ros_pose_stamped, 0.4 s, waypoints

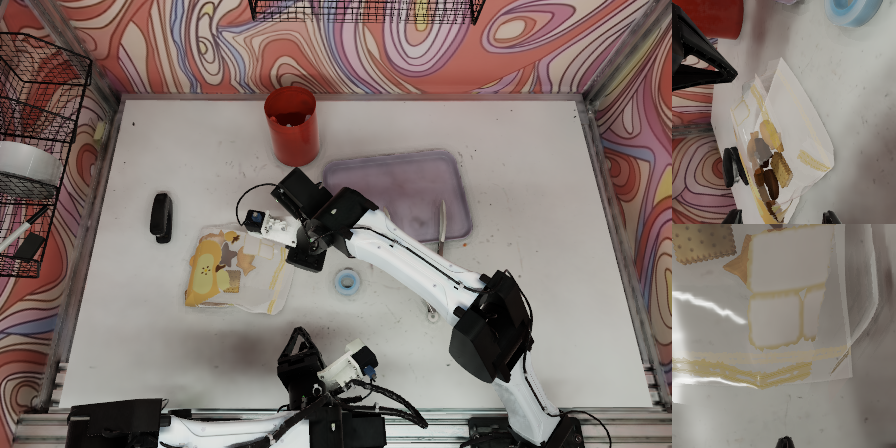R 325 111 95, 9 38 -92, 98 -22 0, 0. L 157 94 115, 86 14 -49, -44 -25 -86, 37. Camera 34 34 906, 39 0 -92, 0 -100 0
right_pose: {position: {x: 0.3246, y: 0.1107, z: 0.0947}, orientation: {x: -0.764, y: -0.614, z: -0.154, w: 0.122}}
right_gripper: {position: 0.0000}
left_pose: {position: {x: 0.1570, y: 0.0938, z: 0.1152}, orientation: {x: -0.704, y: 0.496, z: -0.362, w: 0.355}}
left_gripper: {position: 0.0369}

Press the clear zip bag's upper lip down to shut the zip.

right_pose: {position: {x: 0.3147, y: 0.1407, z: 0.0547}, orientation: {x: -0.768, y: -0.612, z: -0.146, w: 0.121}}
left_pose: {position: {x: 0.1872, y: 0.1437, z: 0.1152}, orientation: {x: -0.779, y: 0.417, z: -0.363, w: 0.295}}
left_gripper: {position: 0.0276}
